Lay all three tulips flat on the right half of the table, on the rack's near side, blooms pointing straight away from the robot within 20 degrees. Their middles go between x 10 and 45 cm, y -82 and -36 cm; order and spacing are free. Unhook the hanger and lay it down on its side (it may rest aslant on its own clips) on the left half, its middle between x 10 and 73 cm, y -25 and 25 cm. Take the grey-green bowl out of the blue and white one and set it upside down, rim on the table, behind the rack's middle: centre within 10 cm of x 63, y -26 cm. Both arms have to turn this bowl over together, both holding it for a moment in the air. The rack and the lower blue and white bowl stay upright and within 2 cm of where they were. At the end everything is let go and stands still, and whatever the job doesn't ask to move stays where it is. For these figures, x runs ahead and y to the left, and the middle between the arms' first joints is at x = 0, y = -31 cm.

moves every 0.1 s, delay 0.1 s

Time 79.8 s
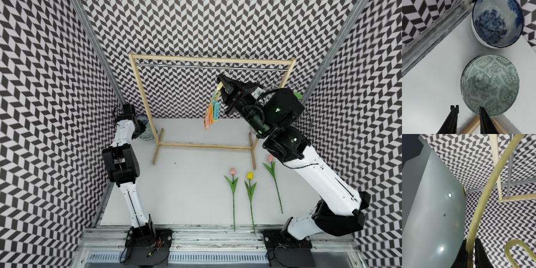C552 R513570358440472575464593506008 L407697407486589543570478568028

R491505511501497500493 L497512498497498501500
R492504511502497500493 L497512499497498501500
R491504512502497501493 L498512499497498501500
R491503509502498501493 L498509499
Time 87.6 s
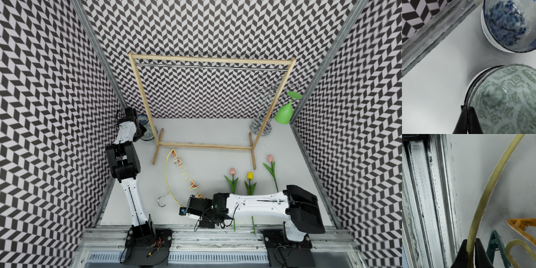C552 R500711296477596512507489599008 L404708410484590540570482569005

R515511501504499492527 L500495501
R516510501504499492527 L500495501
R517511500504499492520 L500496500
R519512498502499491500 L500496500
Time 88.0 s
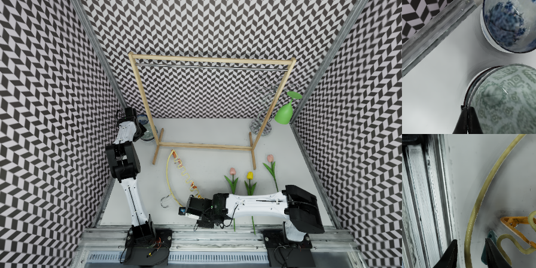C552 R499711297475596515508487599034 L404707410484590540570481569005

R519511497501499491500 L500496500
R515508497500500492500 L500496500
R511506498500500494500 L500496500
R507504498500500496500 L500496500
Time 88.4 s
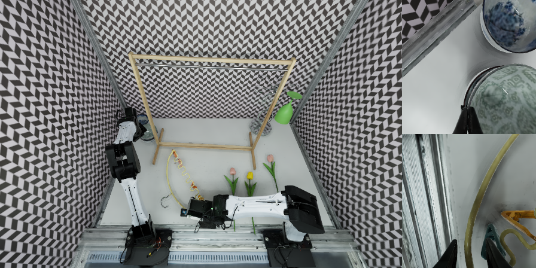C552 R503713297481597516506485599034 L404707410484590540570481569005

R504502499 L500497500
R502501500 L500498500
hold
hold
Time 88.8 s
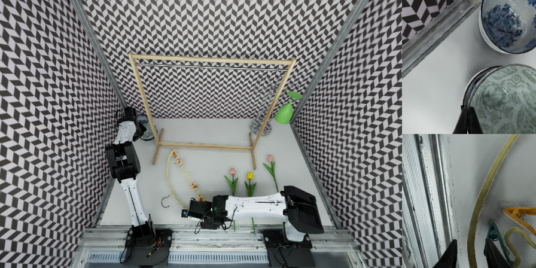C552 R504713296483597516506485599034 L404706410484590541570481569005

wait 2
R501496499 L500497500
R502491498 L500492500
R504471497 L500473499
R504452495500501502500 L500456500
R500445497501505508511 L499457491500495500497
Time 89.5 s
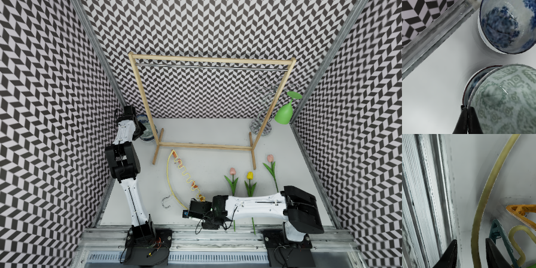C552 R507711296488598515504485599034 L404699411484590542570480569005

R497447500502509514511 L499470480498491500497
R500462503502514518522 L499494462495485499497
R500474505502518520516 L498507452494480498497
R499482506502520522516 L496513449494476499497
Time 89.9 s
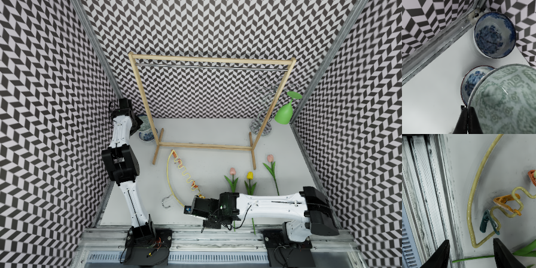C552 R508700296478596519516485598060 L404689403481590540563479575005

R492481508502521525508 L492509454498474501497
R486478510502522528500 L490504459501474502497
R483475512501522530500 L490502459501473503497
R482474513500522531500 L492502462502475500497
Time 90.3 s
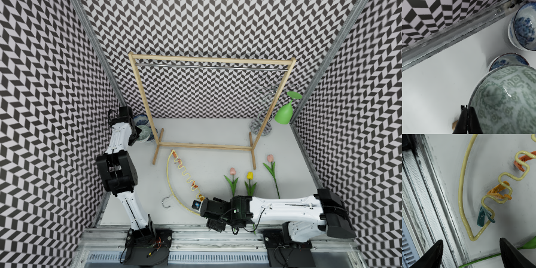C552 R511700297467591526536487592068 L404690387474591532544481588005

R482473514500522531500 L495505464503476497497
R482473515499523531500 L504509468504480490497
R482472517498523532500 L511511473505483485497
R482471518498523532500 L519511479507487480497
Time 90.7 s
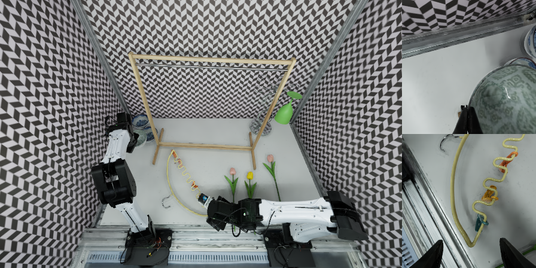C552 R510699300455583533555497583068 L405689375474591531524475594005

R482469519498522533500 L526511483507489476497
R482467521497522533500 L532511485507491473497
R483466522497522533500 L536511486507492472497
R483465524496522534500 L539511486507494471497
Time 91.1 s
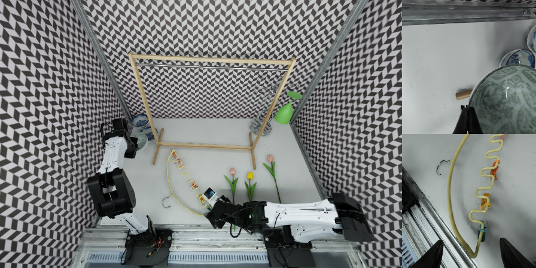C552 R508697303445574540569513571068 L412690369491592537507464593005

R485464525496522534500 L541510487506495470497
R486464526496522534500 L543508489506496470497
R486462527496522534500 L545507491506498469497
R487461528496522535500 L547505491505500469497
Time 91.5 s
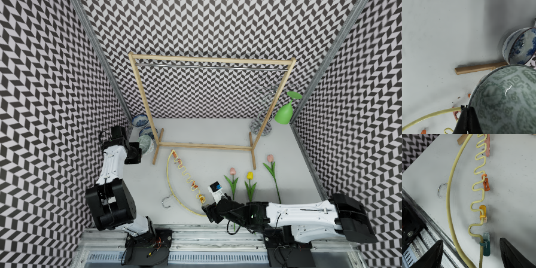C552 R506695308439563548576532556068 L424690363514589544492457590005

R488460529496521535500 L548503492505501468497
R490461529496521535500 L550501493505503468497
R491461530496521535500 L552500493504505467497
R492462531496520535500 L554498493504509468497
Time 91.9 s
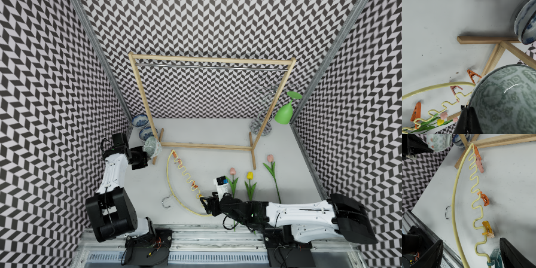C552 R505690314435550557575553540068 L436690359537579549480456587005

R493465532496520534500 L556496494504511468497
R494465533496519534500 L558494493504514469497
R495465533496519534500 L558492492505516469497
R497465534496519535500 L557490491505519470497
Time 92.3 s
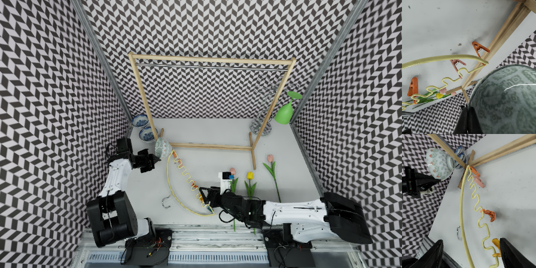C552 R504687323436539566566571523068 L450689357560565547476458588005

R498465534497519535500 L556490491505520472497
R500466535497518535500 L555490491506523473497
R501467536498518535500 L555492490505524474497
R503467537498518535500 L550496490504524476497
